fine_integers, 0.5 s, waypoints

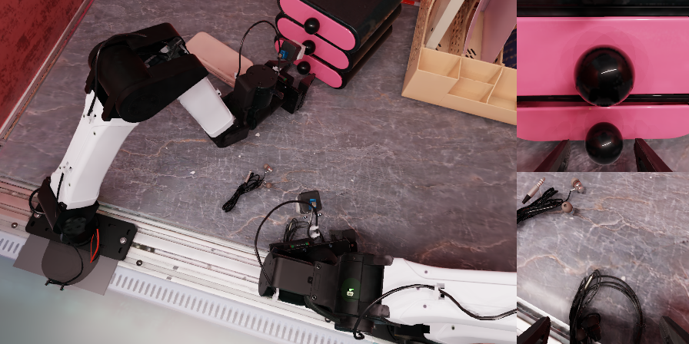R 84 -106 40, 54 25 -80, 44 -90 2, 89. L 451 -9 30, 90 -39 -22, -40 -92 0, 53. Camera -89 -65 704, 39 11 -92, 27 -96 0
8372,-10567,4021,-27881,-6552,-9365,8922,45140,-930,3015,22258,-4609,17817,5282

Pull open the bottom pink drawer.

8373,-10925,1238,-27860,-6509,-9395,8980,45910,-1504,3298,22138,-4846,17767,2156
